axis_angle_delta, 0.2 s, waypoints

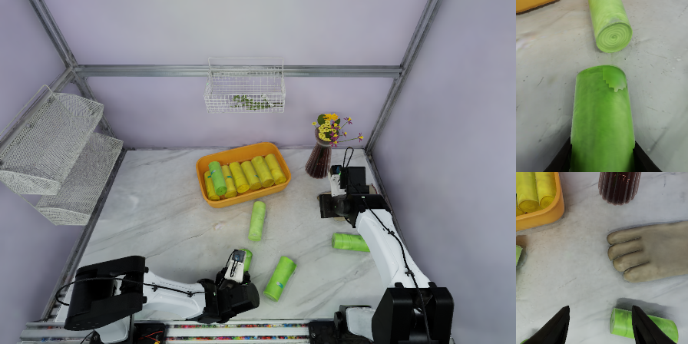R 336 -296 167, 55 4 -83, 7 -100 0, 58. L 177 -2 23, 73 -20 -65, -28 -96 -2, 43. Camera -114 -58 883, 63 -1 -77, -1 -100 0

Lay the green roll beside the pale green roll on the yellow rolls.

right position: 0.0 0.0 0.0; gripper: 5.8
left position: 0.5 0.1 5.2; rotation: -0.38 0.00 0.93 0.5; gripper: 1.6
